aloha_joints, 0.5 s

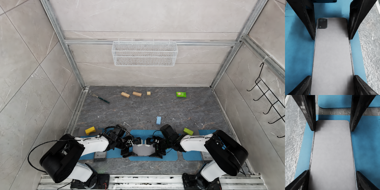R joints 42 89 28 5 -34 -40, 174 -32 17, -2 72 -70, 100 2 0, 77. L joints -36 82 25 -4 34 45, 172 65 25, 0 -70 -71, -100 -1 1, 69. Camera -133 31 891, 66 -1 -75, 1 -100 1
[-0.622, 1.431, 0.440, -0.068, 0.595, 0.791, 0.74, 0.726, 1.559, 0.483, 0.092, -0.588, -0.690, 0.83]

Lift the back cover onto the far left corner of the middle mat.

[-0.623, 1.349, 0.494, -0.201, 0.601, 0.789, 0.60, 0.728, 1.559, 0.482, 0.100, -0.576, -0.680, 0.60]
